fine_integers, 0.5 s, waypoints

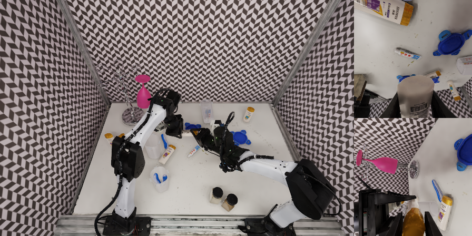R 366 11 188, 69 65 -32, -7 -38 -92, 26. L 378 76 165, 4 -38 -93, 99 -13 10, 40. Camera -112 75 887, 63 2 -78, 1 -100 -2
36604,1085,18760,-18738,5676,-6999,2630,37753,7600,16548,21297,18276,-3137,4005

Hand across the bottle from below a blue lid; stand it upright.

36607,1087,18798,-18724,5675,-7002,2130,37542,7745,16606,21416,18277,-3282,4017
